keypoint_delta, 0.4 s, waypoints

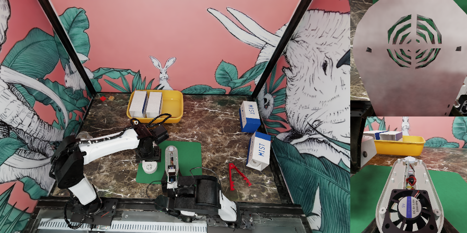R -17 836 285, -6 15 99, 100 -1 7, 61. L -123 778 320, -1 100 0, 100 1 5, 70. Camera 878, 0 80 60, 100 0 0

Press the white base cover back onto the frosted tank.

R502501500539504502457504498 L551475501455501495536500497
